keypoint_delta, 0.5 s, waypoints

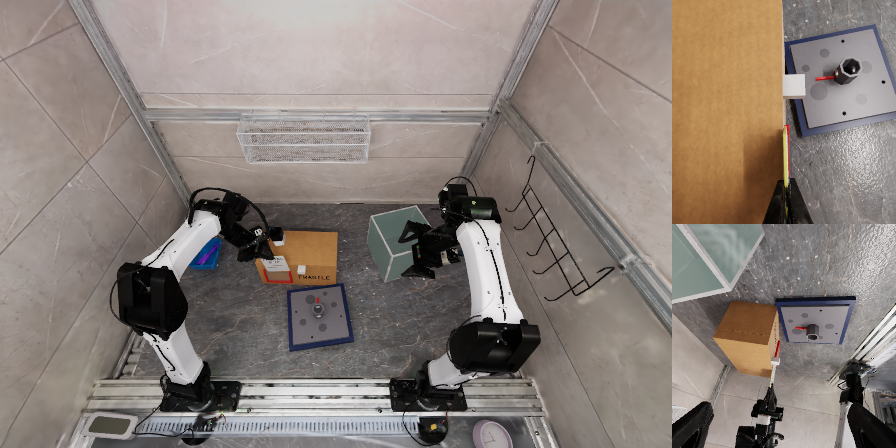R 188 614 407, -49 86 15, -3 15 -99, 94. L -197 719 476, 56 83 1, -2 2 -100, 2. Camera 905, 1 76 65, 100 -1 0

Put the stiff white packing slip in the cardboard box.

R500500500500499504500501495 L492496495501501508501500499
